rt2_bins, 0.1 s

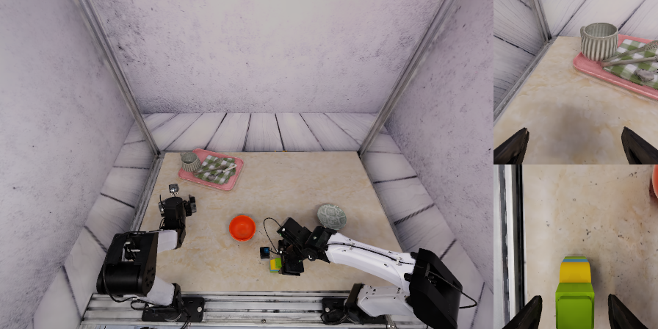R 138 -67 78, 0 36 -93, 100 1 0, 59. L 386 351 96, 87 26 -42, 25 -96 -8, 88. Camera -95 51 895, 65 1 -76, 1 -100 0

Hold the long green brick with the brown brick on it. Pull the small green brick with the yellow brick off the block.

0 126 126 136 130 130 132 79 121 117 130 127 129 115 0
